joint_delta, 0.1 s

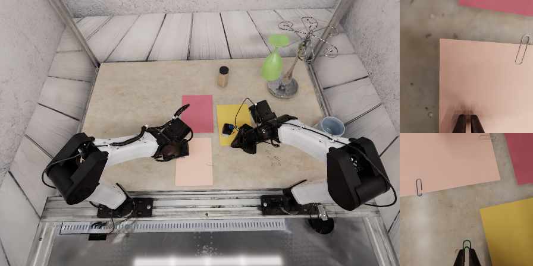R joints 24 80 41 -31 -30 -51, 224 -116 64, 8 57 -82, 99 -17 -2, 6. L joints -45 87 41 -25 -1 -50, 217 97 16, 24 -20 -95, 7 -97 22, 4. Camera -122 9 825, 47 1 -88, -1 -100 -2

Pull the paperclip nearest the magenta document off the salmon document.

R471398437459559571496 L505525483503512502499
